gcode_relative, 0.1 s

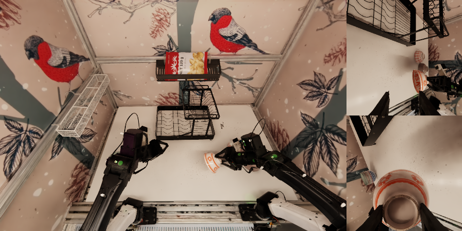R 207 -121 160, 29 67 -68, -31 -60 -73, 46. L 231 161 254, 52 -62 -58, 3 -67 74, 37. Camera -107 112 855, 66 -1 -75, -3 -100 -2

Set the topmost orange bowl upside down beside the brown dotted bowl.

T1 G91 G1 X-1.1 Y-8.7 Z-5.6 A-3.3 B0.1 C0.2 S0.0
T2 G91 G1 X1.8 Y11.9 Z-4.8 A3.3 B0.5 C-0.1 S37.9
